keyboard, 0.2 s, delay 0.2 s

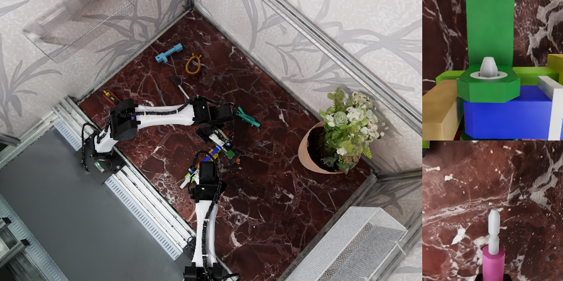R 20 1082 48, 20 97 12, 67 -22 71, 12. L 10 1105 254, 18 97 -17, -70 1 -71, 24. Camera 1166, 0 98 21, 100 0 0

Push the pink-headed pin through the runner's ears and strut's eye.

R> a3 w3 x12 L> x24
